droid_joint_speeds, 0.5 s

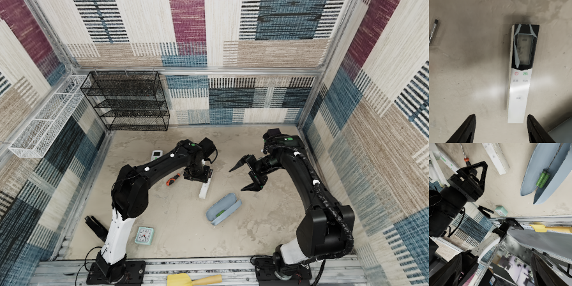R joints 8 86 81 -81 -48 50, 250 -149 238, -5 74 -67, -69 -51 -52, 76. L joints -41 127 110 -68 -2 -28, 343 10 75, 7 -3 -100, -23 -97 1, 57. Camera -114 -61 890, 64 0 -77, -2 -100 -1

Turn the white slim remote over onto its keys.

[0.00, 0.00, 0.00, 0.00, 0.00, 0.00, 0.18, -0.07, 0.05, 0.08, -0.04, -0.01, -0.06, 0.39]
